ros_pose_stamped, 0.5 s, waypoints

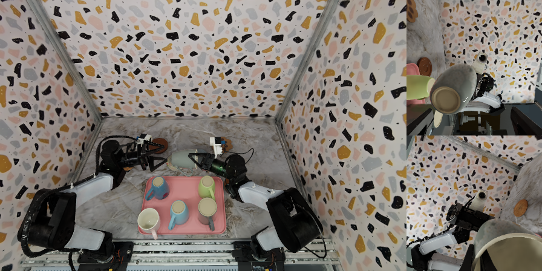R 292 -30 254, 39 92 11, 40 -6 -92, 9. L 302 90 251, 20 -98 0, -2 0 100, 91. Camera -137 -56 886, 65 -2 -76, -1 -100 2
right_pose: {position: {x: 0.2921, y: -0.0300, z: 0.2540}, orientation: {x: -0.667, y: 0.001, z: -0.289, w: 0.687}}
right_gripper: {position: 0.0085}
left_pose: {position: {x: 0.3024, y: 0.0900, z: 0.2506}, orientation: {x: 0.703, y: 0.065, z: 0.077, w: 0.704}}
left_gripper: {position: 0.0912}

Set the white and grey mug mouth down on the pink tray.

right_pose: {position: {x: 0.2856, y: -0.0320, z: 0.2832}, orientation: {x: -0.630, y: -0.033, z: -0.322, w: 0.706}}
right_gripper: {position: 0.0000}
left_pose: {position: {x: 0.3031, y: 0.0902, z: 0.2506}, orientation: {x: 0.703, y: 0.066, z: 0.078, w: 0.704}}
left_gripper: {position: 0.0922}
